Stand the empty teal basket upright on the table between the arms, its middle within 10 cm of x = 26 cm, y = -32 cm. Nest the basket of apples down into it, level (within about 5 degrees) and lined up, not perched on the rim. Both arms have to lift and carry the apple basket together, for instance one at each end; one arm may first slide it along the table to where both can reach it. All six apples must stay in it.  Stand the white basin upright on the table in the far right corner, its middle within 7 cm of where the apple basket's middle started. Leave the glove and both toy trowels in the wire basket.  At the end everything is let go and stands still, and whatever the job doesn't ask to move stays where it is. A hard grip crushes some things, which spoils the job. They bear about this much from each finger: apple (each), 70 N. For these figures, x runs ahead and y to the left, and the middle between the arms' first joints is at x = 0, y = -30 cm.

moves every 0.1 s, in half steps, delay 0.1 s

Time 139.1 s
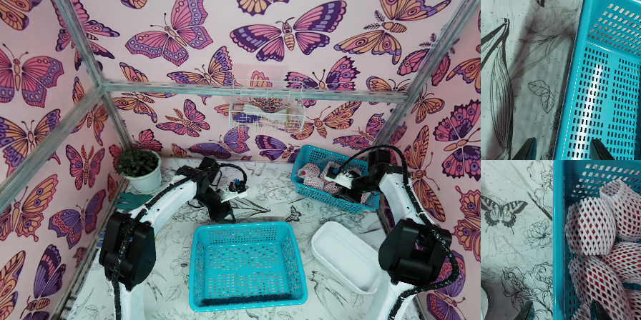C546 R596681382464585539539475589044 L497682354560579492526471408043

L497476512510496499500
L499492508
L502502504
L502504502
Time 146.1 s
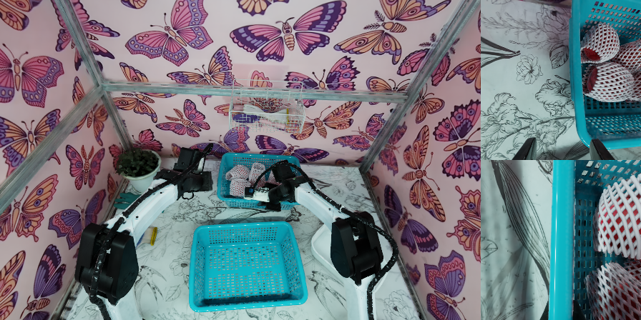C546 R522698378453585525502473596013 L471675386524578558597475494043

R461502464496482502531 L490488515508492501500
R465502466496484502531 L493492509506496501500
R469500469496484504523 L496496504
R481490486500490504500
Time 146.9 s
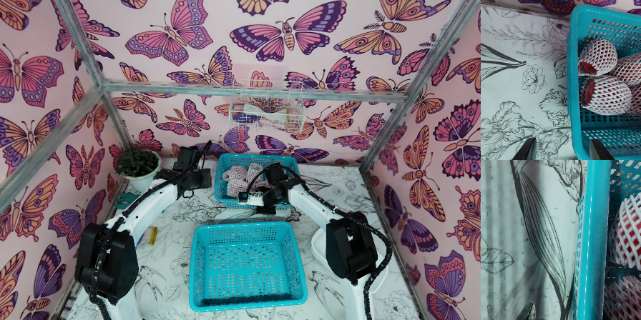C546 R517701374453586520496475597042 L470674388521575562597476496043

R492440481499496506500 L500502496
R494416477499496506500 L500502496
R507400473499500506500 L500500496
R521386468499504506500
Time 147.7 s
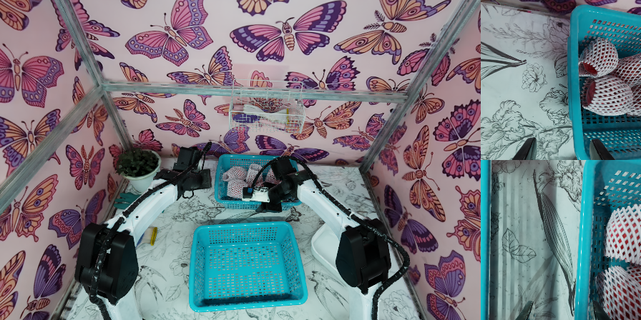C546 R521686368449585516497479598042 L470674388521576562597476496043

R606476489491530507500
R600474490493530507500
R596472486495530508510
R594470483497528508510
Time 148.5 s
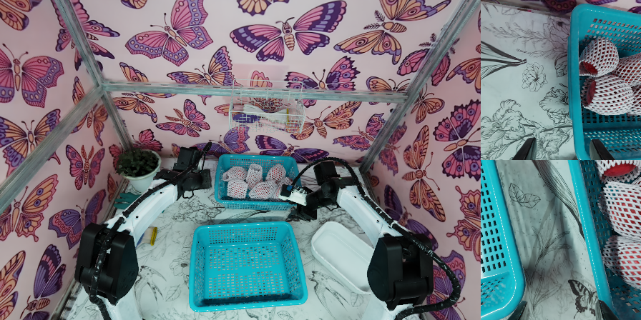C546 R551685362448583519523492597052 L470674388521576562597476497043

R593490475495528506500
R591492475497526506500
R591492473495526506500
R591494471497524506500
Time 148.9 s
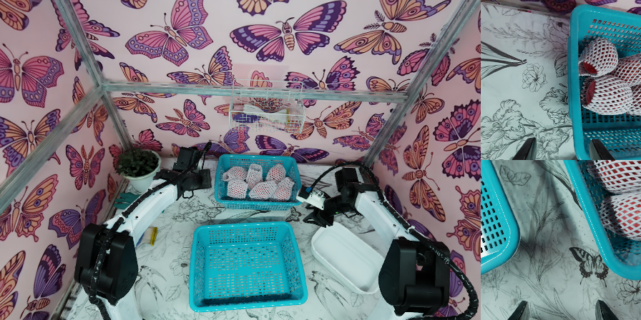C546 R565687359448583522537499593052 L470674388521576562597476496043

R591494471495524506500
R590496467495522506500
R590496467496522504500
R588498465496522504500
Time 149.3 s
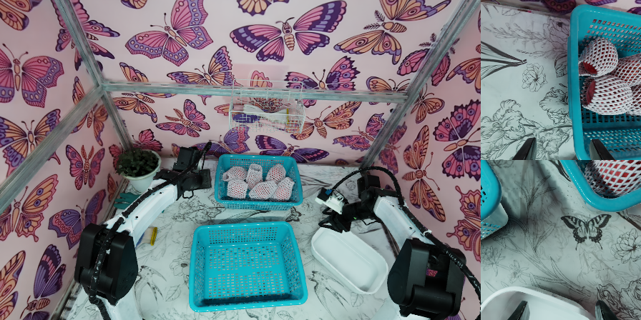C546 R580688355448582525548505587052 L470674388521576562597476496043

R586500465494522503500
R586502465493522505500
R586504463491522505500
R586510463489522505500
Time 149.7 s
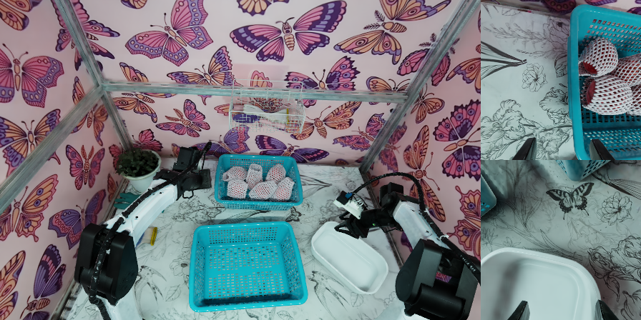C546 R594689351449581529559509580052 L470674388521576562597476496043

R580512466489520505500
R571510473489518505500
R561506478494514503500
R540500484496510502500
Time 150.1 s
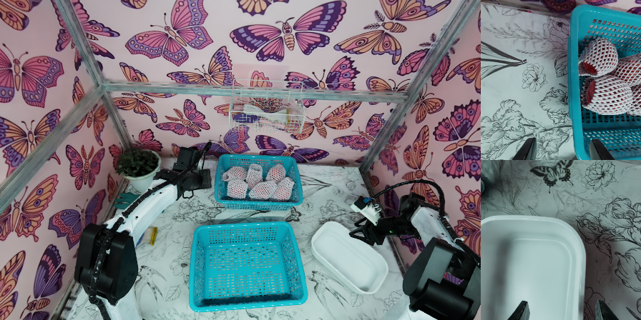C546 R606691347449581530567515573052 L470674388521576562597476496043

R532500483496508502500
R530500485496508502500
R534500485496508502500
R534502485494508501500
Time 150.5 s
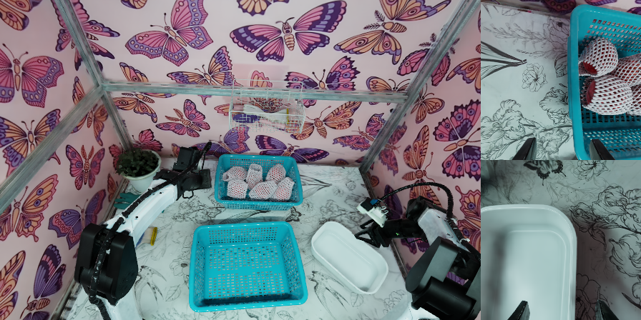C546 R610692345449580531569517571052 L470674388521576562597476496043

R529500487496508502500
R523500488496506500500
R521500488496508500500
R523500488496508500500
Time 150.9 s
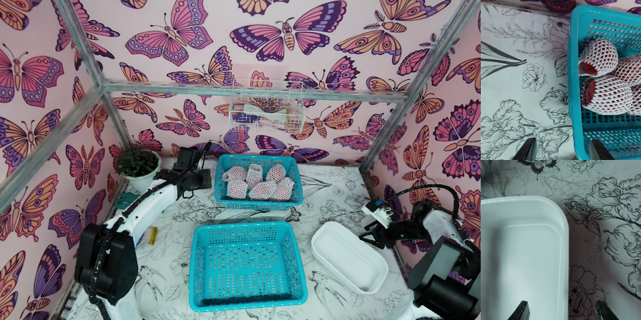C546 R614692344449580531570518569052 L470674388521576562597476496043

R525500488496508500500
R523500488496506500500
R517498490496506500500
R513498491
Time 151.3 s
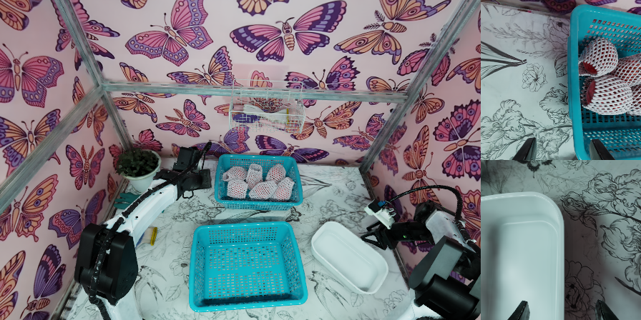C546 R615692344449580531572519567052 L470674388521576562597476496043

R511498491
R511498491
R511498491
R511498493
R509498495
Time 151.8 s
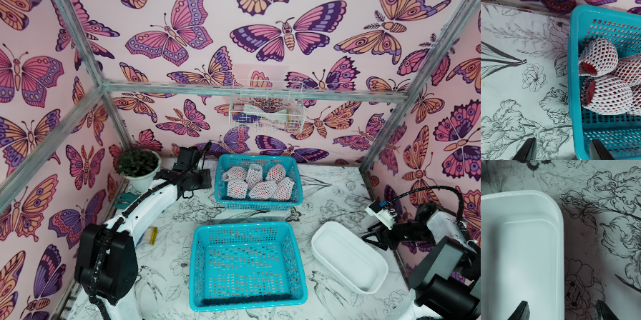C546 R616692343449580531572520566052 L470674388521576562597476496043

R504500496
hold
hold
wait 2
R500508496
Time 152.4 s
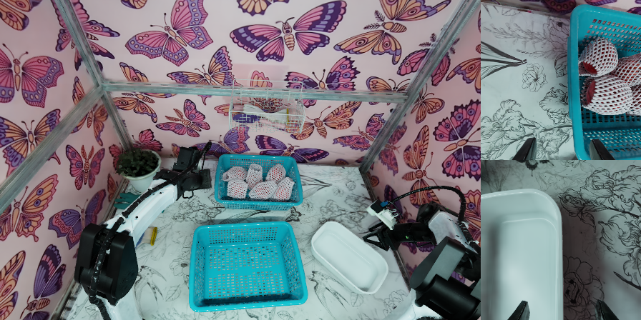C546 R617692343450580532573519566052 L470674388521576562597476496043

R498514496
R494532495
R493550493
R493568493
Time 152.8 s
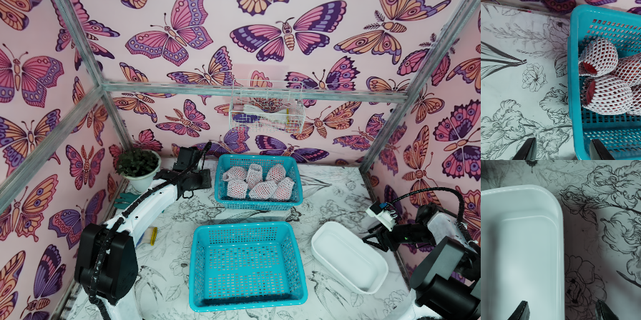C546 R616694342449581531573521566052 L470674388521576562597476496043

R492576495
R496576500
R498574502504498496500
R499558506504498496500
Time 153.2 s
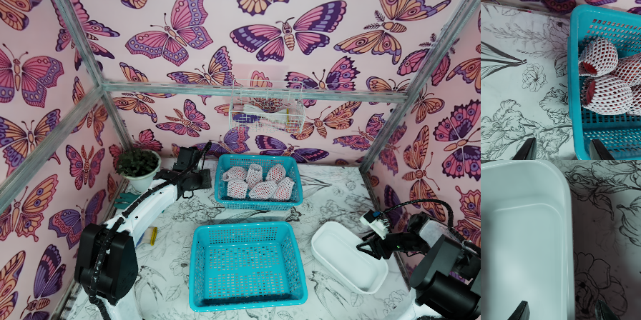C546 R614705339449581530573522565052 L470674388521576562597476496043

R499544506504498496500
R499528506
R500518504
R498514502502498498460
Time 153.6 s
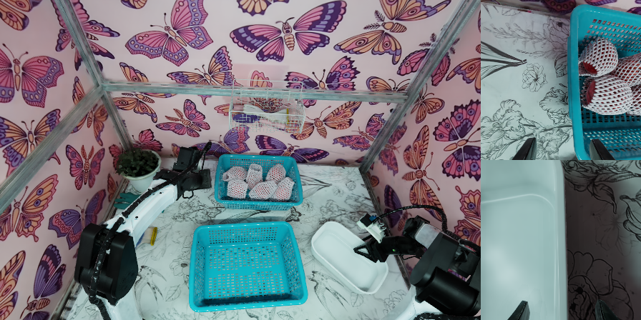C546 R614710340450581531573520565052 L470674388521576562597476496043

R496514500500498500460
R494512499500498500468
R494512497500498500488
R494512499
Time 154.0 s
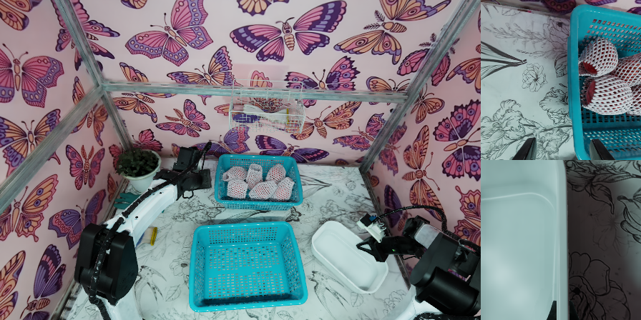C546 R615710340450581531573519566005 L470674388521576562597476496043

R496512498
R496510498
R496498498
R496484498
R496456498
R496430498
R496418500
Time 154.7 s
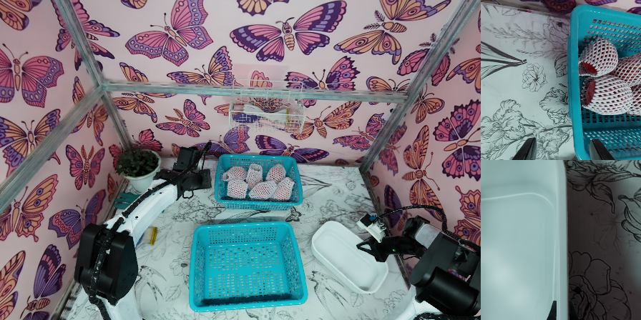C546 R615709340450581530573520566005 L470674388521576562597476496043

R496412502
R492430499
R488452497
R488466497
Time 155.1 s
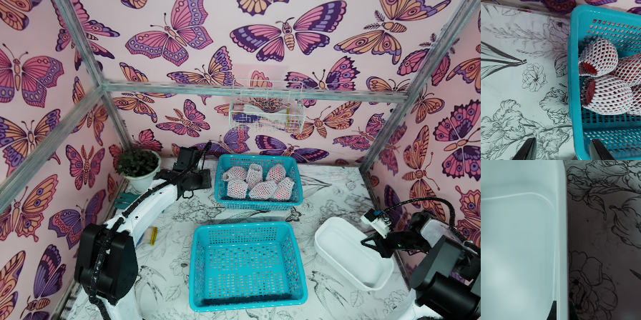C546 R615702340451582530573519566005 L470674388521576562597476496043

R492468499
R494468501
R494468503
R496470504
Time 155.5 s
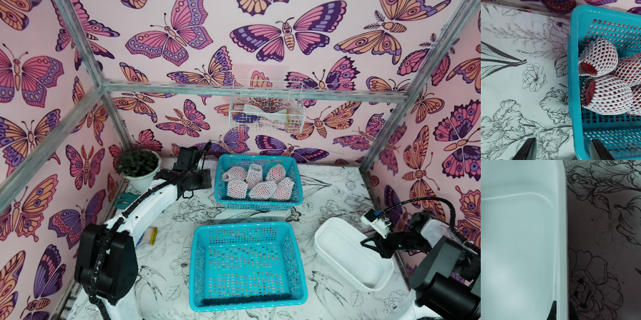C546 R615701339450582529573521565005 L470674388521576562597476496043

R497478506
R498488504
R496496504
R496500504
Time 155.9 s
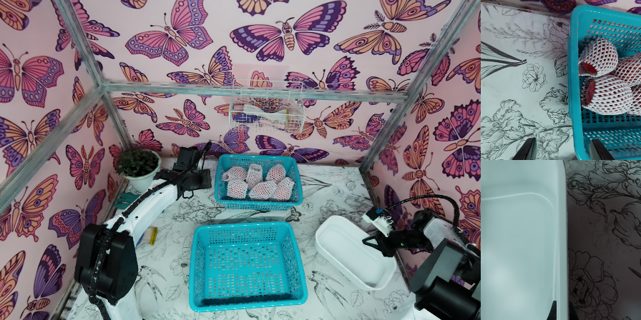C546 R615698339451582530573519566005 L470674388521576562597476496043

R498500504
R498500504
R498500504
hold
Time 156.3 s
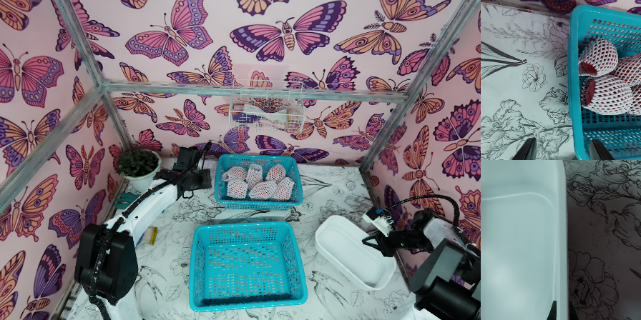C546 R615698340451581531573519566005 L470674388521576562597476496043

hold
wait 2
R503504508500504500497 L503504506
R504504517500508500497 L507508511
R510506537500516500497 L517520526
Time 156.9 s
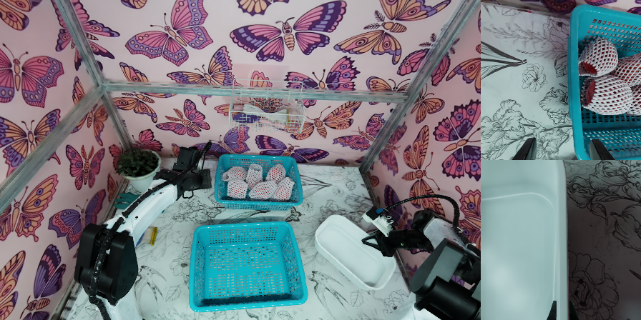C546 R615698340450581531573519565005 L470674388521576562597476496043

R514508556500524500497 L526530541
R520512576500534500497 L535538554
R523518589498542502497 L536544558
R527524595498546504497 L533534548
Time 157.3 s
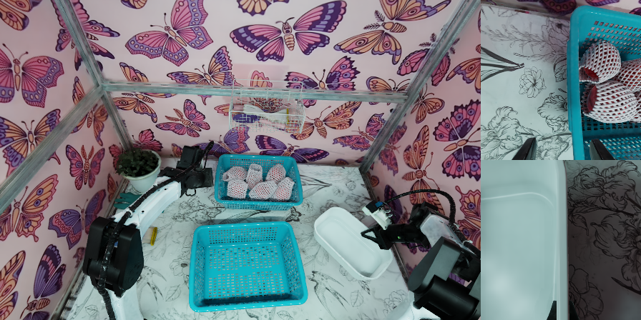C546 R616697347455581537579518558005 L471678392521576561597476496043

R532522600498550502497 L528524539
R536522602498550500497 L519512528
R540522605498552498497 L512506521
R544522605498554496497 L510506517
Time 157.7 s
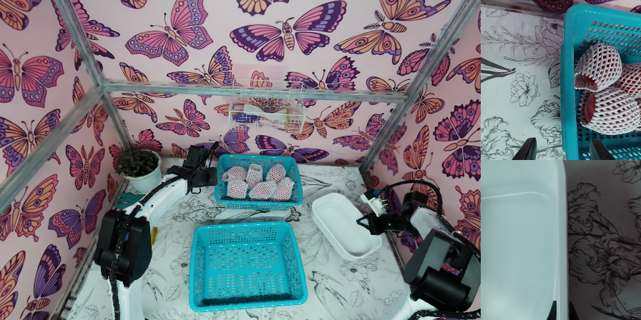C546 R617698361460580545589522541005 L474681396522577561597476495043

R546524603499554494497 L509508515
R550522604499556492497 L509508515
R552520606501556492497 L509508515
R553520608501556492497 L509508513
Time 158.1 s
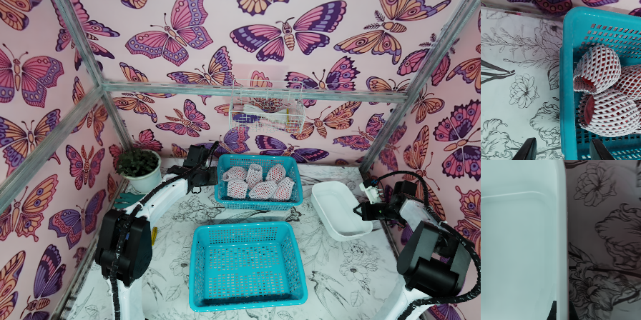C546 R620701374470581550595523520005 L475681397522576561597476496043

R553518608503556490497 L505506509
R552522606503550490497 L502502504
R548524603503546490497
R544532597505536490497
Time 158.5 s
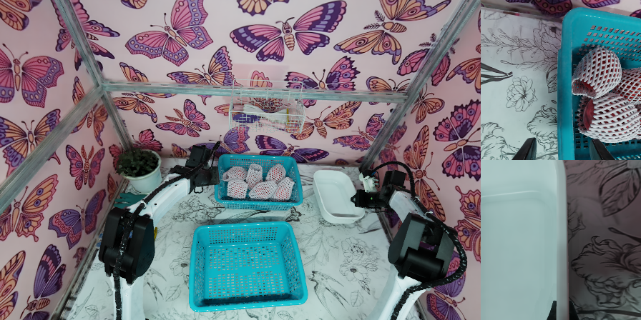C546 R623704390482583554597523497005 L476682398521576562597476497043

R539540588505530490497
R533546568505522490497
R531546555505516488497
R528534539507512489497
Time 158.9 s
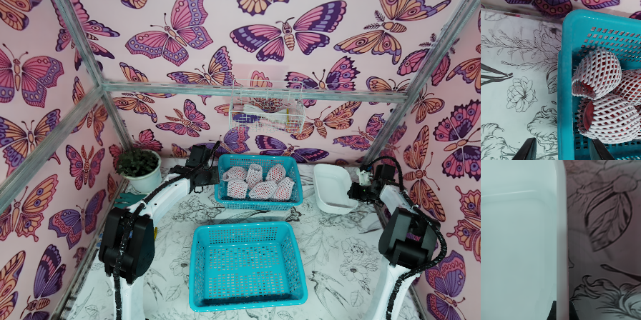C546 R625709399486583554597524489005 L476682398521576562597476497043

R527532529505510488497
R524532521503510488497
R522530518503508488497
R523530514501508490540
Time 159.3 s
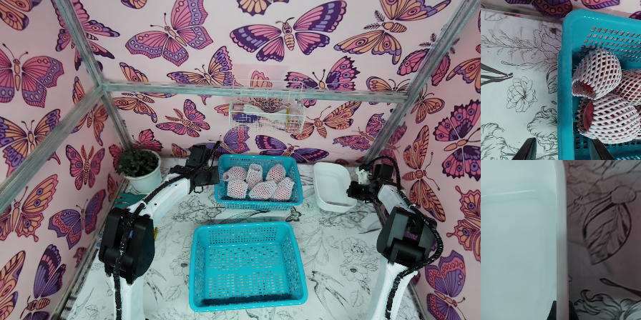C546 R625710401487582556597523489005 L476682398521576562597476497043

R523530514501508490540
R523528514501508490527
R523526514501508488500
R521522512501508488500
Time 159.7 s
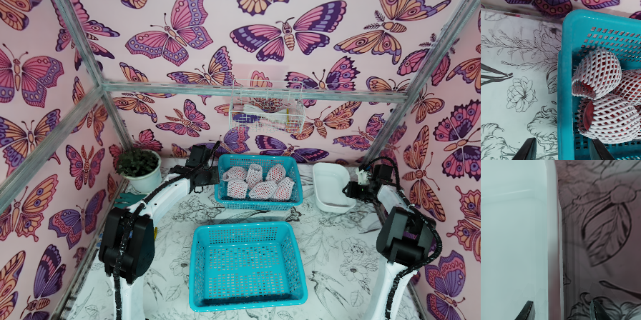C546 R626711402488582556597523487043 L476682398521576562597476497043

R515510510503506490500
R508512505501502494500
R504502498
R501492494
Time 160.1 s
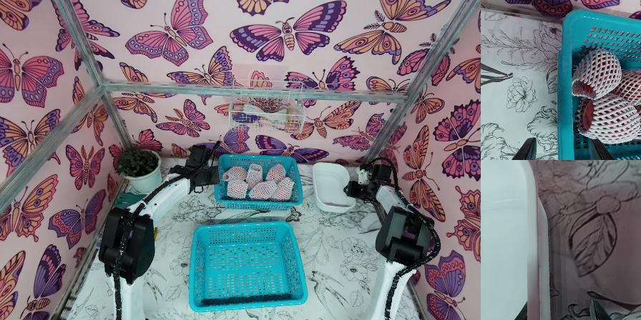C546 R629712404493581558597519485044 L476682398521576562597476497043

R503466494
R507440493
R501416494
R493404493
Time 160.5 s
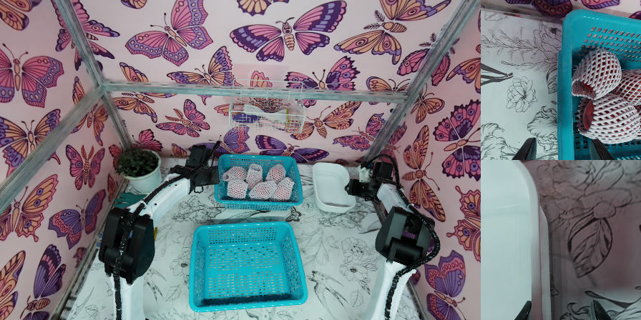C546 R629708405494581558597518485044 L476682398521576562597476497043

R473416491500498504500
R452422493
R428432497504496504500
R417424504508496503500
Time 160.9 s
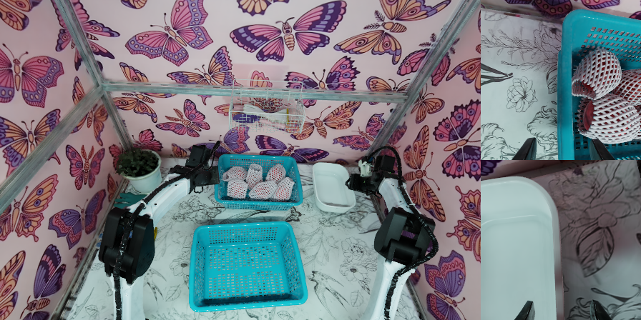C546 R626702406493582556597519485044 L476682398521576562597476497043

R415418507514498501500
R418416512516498502500
R420418514518500502500
R422420518520500502500
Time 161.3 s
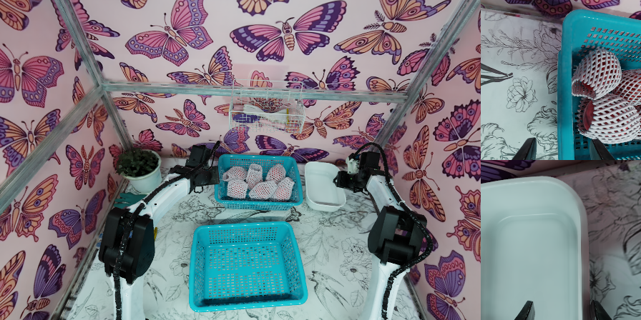C546 R612699407490582557597520488044 L476682398521576562597476497043

R422422516520500502500
R426422517518500502500
R428422517518502502500
R430422515518502502500
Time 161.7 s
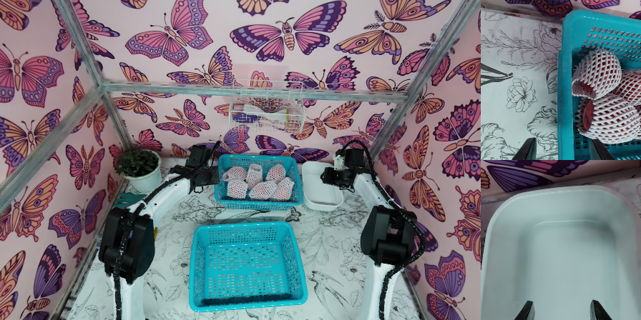C546 R596696411488579560597522491044 L476682398521576562597476497043

R428420515520502504500
R428418515520502504500
R434420513518502504500
R444422512518502502500
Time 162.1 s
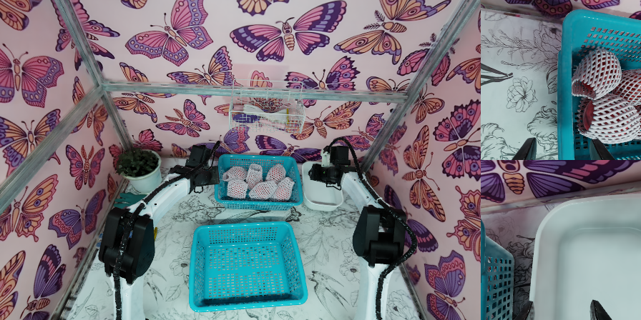C546 R584694413486577562597523493044 L476682398521576562597476497043

R457422512516502502500
R477422510516502502500
R485422511516502502500
R487430509516502502500
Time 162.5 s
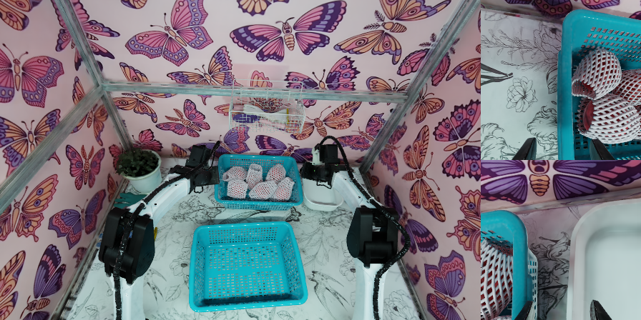C546 R576692414485576564597524494044 L476682398521576562597476497043

R485430509516502502500
R481432508516500502500
R481432508514500501500
R489432509514500501500
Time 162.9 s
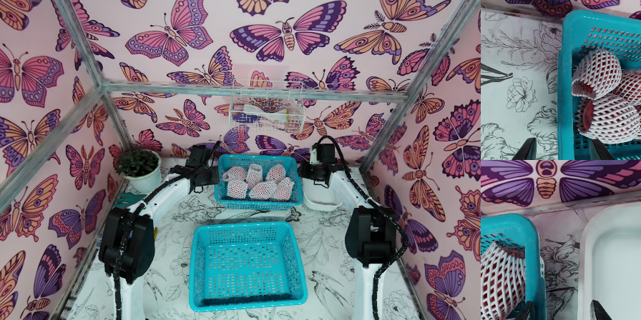C546 R573691415485575565597524494044 L476682398521576562597476497043

R491432509514502501500
R489442505512502501500
R490446503510502501500
R492446503510500501500
